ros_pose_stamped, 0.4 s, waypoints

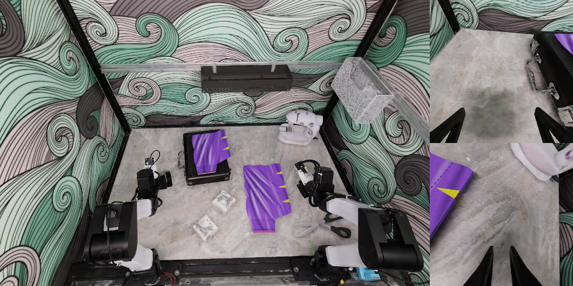R 342 -338 50, 72 -9 -69, 28 -87 41, 22. L 383 332 72, 86 6 -51, 9 -100 4, 94. Camera -116 75 884, 64 -1 -77, -2 -100 -1
right_pose: {position: {x: 0.3423, y: -0.3376, z: 0.0504}, orientation: {x: 0.894, y: 0.212, z: 0.368, w: 0.140}}
right_gripper: {position: 0.0217}
left_pose: {position: {x: 0.3833, y: 0.3320, z: 0.0717}, orientation: {x: -0.867, y: -0.047, z: -0.496, w: 0.007}}
left_gripper: {position: 0.0936}

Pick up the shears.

right_pose: {position: {x: 0.3068, y: -0.3620, z: 0.0492}, orientation: {x: 0.872, y: 0.414, z: 0.202, w: 0.165}}
right_gripper: {position: 0.0213}
